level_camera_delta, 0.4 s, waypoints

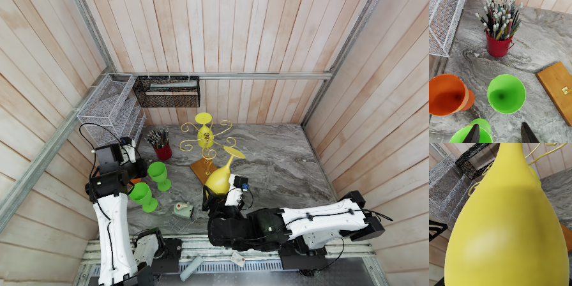R 4 550 247, -40 29 87, 82 54 19, 79. L -293 588 368, -2 71 70, 99 -10 13, 36. Camera 882, 0 78 63, 100 0 0

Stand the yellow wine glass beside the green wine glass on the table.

R520473517483500514490 L554471496518513496501
